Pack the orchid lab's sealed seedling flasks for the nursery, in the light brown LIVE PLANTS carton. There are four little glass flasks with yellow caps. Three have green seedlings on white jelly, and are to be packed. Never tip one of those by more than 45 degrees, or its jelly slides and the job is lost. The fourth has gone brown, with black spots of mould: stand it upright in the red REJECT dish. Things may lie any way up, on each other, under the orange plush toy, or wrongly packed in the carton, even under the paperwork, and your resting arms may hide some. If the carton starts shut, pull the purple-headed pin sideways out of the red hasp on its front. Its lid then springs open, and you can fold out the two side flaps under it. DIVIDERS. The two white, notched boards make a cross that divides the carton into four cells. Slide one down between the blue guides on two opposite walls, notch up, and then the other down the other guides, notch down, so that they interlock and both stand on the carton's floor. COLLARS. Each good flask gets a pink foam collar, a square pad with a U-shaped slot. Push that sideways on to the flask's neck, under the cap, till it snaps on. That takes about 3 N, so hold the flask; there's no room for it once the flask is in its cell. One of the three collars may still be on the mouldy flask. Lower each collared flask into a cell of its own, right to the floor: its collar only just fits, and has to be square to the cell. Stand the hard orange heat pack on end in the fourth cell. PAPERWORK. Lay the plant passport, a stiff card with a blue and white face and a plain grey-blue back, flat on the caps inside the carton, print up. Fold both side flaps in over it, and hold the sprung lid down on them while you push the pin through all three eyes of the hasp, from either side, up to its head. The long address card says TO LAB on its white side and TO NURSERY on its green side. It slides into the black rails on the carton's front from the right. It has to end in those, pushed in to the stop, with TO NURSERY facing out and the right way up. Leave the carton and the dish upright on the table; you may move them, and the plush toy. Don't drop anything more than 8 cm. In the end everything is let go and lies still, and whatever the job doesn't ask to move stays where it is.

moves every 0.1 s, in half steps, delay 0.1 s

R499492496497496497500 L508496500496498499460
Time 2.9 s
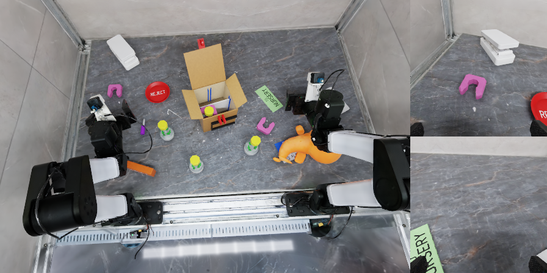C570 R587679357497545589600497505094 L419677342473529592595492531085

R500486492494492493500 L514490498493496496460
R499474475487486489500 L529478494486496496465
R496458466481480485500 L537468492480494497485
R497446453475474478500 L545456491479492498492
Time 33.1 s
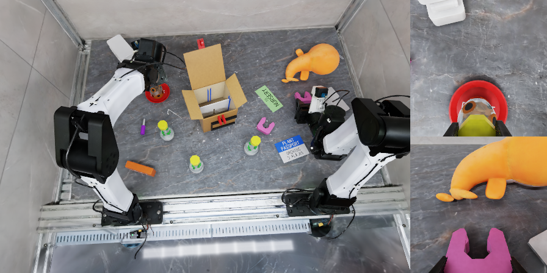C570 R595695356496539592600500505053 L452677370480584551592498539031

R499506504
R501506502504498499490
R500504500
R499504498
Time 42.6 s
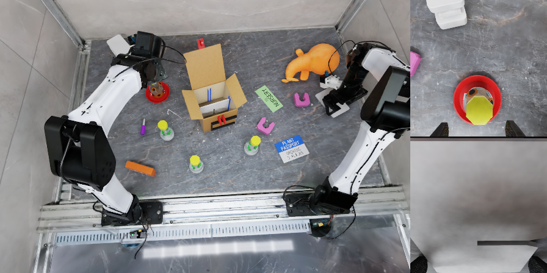C570 R630700350514596476588499548093 L453668367481584551592497540049

R501504502500500500460
R499504502501500502460
R498504501500502500460
R498504501502502499460
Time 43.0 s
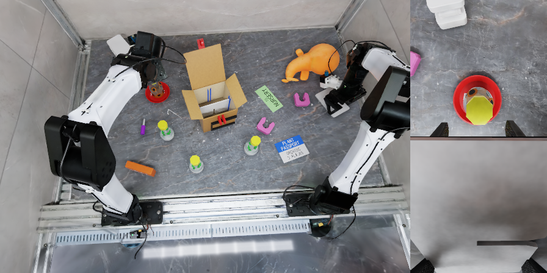C570 R630700350514596476587499549081 L453668367481584551592497540049

R498504501
R500504500
R500504500
R500504500
R498504501
R498504501
R500504500
R500504500
R500504500
R498504501
R500504500
R500504500
R500504500
R499480502
R499456502
R480436497505494503490
R462418490508484506490
R434408496524468506490
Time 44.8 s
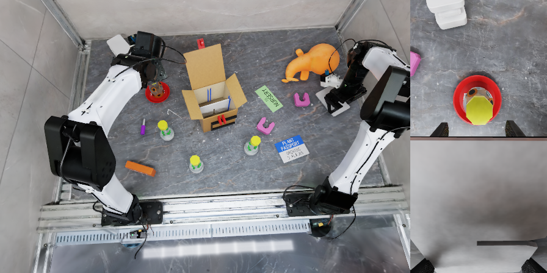C570 R628698350514596477586500552081 L453668367481584551592497540049

R413396508543452504490
R389386513559436504490
R380386516568426506490
R369390506571420507490 L516494491495506497475
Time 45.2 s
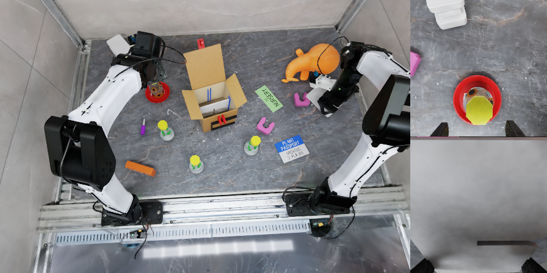C570 R614689347515599498569492572081 L453668367481584551592497540049

R361394502571416507490 L531488483492514494475
R354392500573412508490 L559470460484526488486
R349390497575410508490 L584458439477536484500
R347388496577410509490 L602438421474544480500
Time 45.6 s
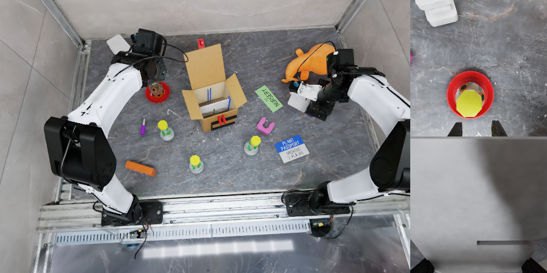C570 R592678343504595531532470590081 L460665365489587549594494532024

R346386492577408509490 L610424411473548479500
R345386488576408512490 L611428408469548478500
R344384484576408512490 L609442409465548479500
R345384480577410514490 L615452409465550479500
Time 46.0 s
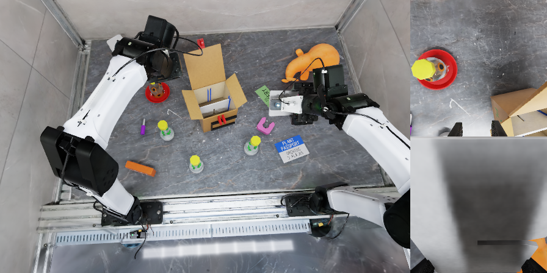C570 R566666338475579557486439578081 L480647355514590542598481507024

R344380478577410514490 L622466409462552477500
R357392478573418515490 L634496402460558476500
R367402480569426516490 L641516395457560475500
R409450488551450512490 L639532390457562475500
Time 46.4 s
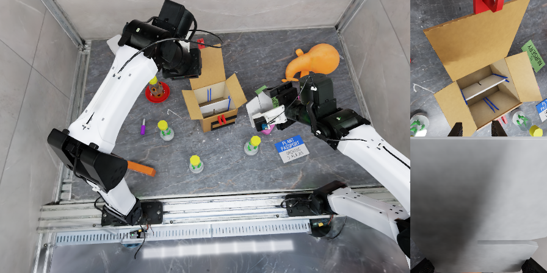C570 R545659335448561559462421548081 L502642344536590524593468484024

R448488498536470510490 L640534394459562474500
R476502503524486510490 L625530406464554475500
R488498501517492510490 L614524418469548478500
R488470501518494512490 L577514441479534483500
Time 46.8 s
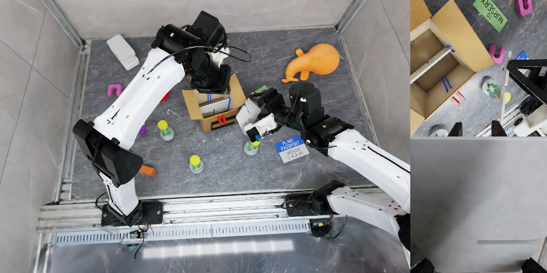C570 R542666334443559558457419540081 L521645332549587500582454466024

R488454503518496513490 L548504457487522489500
R490456503514496513490 L520502474490512494500
R492460500512498511490 L510502483491508498500
R493464498509498510490 L502508487492506500500
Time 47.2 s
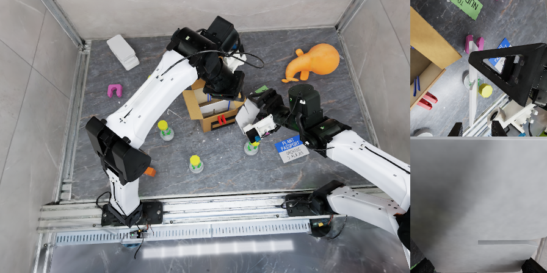C570 R541665335442557558457418538081 L525644329553585496578450463024

R493464498509498510490 L502514485490504501500
R495466497509498510490 L500518485490504503500
R497470497509500508490 L500518485490504503500
R498480499505500505490 L499518488490504503500
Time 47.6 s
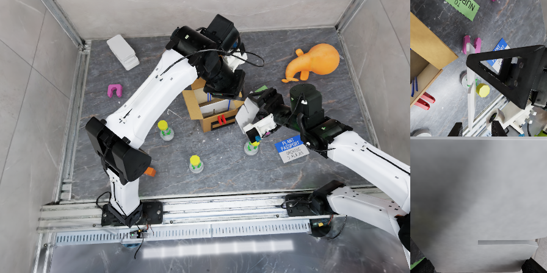C570 R540661335440552560460415533081 L526644328553585494577449463024

R499494498 L499516490492504502500
L500512492
L499506496
L499504498
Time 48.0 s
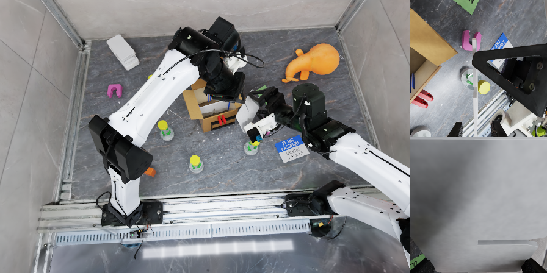C570 R540660335439551561461414533081 L526646327552585491577448463024

hold
hold
hold
hold
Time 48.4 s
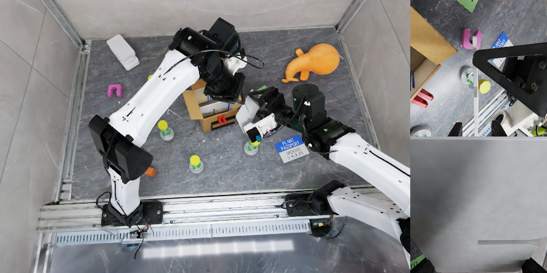C570 R540660334439551561461414533081 L525646327552585491577448463024

hold
L509514504502496499500
L521528507501494498500
L526538505
L529530506505498496500
L523512506507498496500
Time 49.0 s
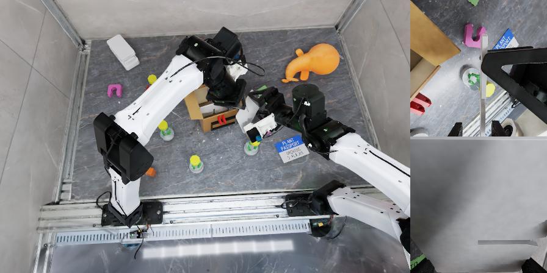C570 R540660334439551561461414533081 L528654326551585488578449465024

L517498508507498496500
L509494508507498496500
L504492507506496498500
L502492508504496499500
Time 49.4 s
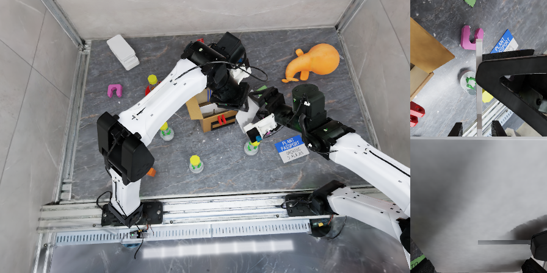C570 R540661334439552560460414534081 L529655326551585488577448464024

L502488508506496498500
L502488508506496498500
L502488508506496498500
L502488506
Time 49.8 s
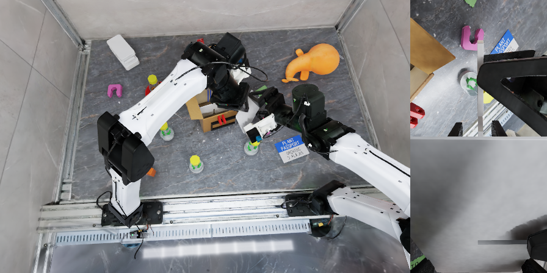C570 R540661334439552560460415534081 L530655326552585489578448464024

L501488504
L499490502
L499490502
L499490502
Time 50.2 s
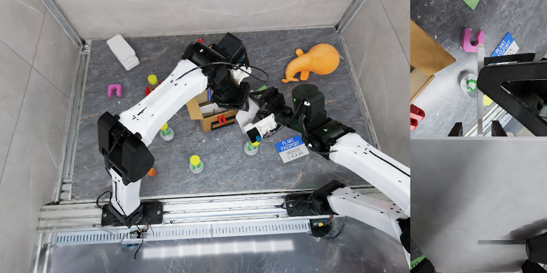C570 R540661334439552560460415534081 L530655327552585490578449464024

L498490501
L500490500
L500492500
L500496500
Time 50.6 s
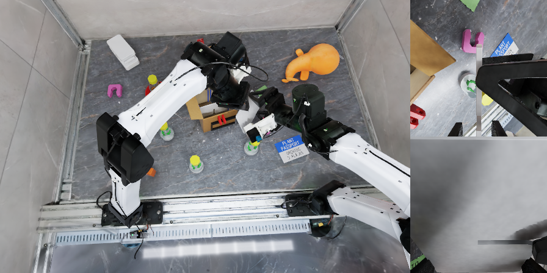C570 R540661334440552560460415534081 L530654327552585491578449464024

hold
hold
L500498500500500500476
L500498500500500500476
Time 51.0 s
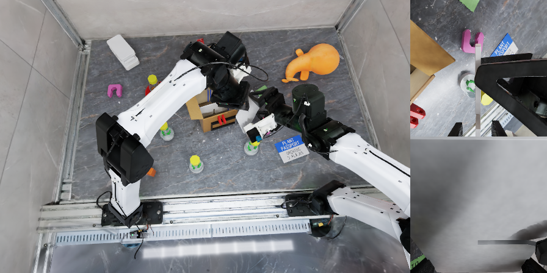C570 R540661334440552560460415534081 L530654327552585491578448464006

L500498500500500500492
hold
hold
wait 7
R500502500498500501515
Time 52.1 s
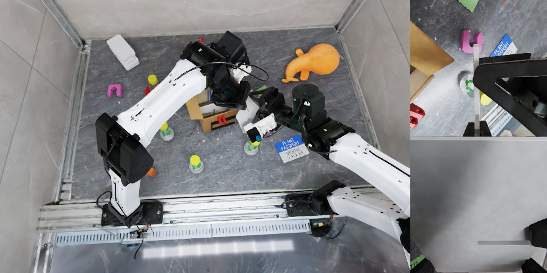C570 R540660334439551561461414533081 L530654327552585491578448464003

R500502500498500501515
R500502500498500501514
hold
hold
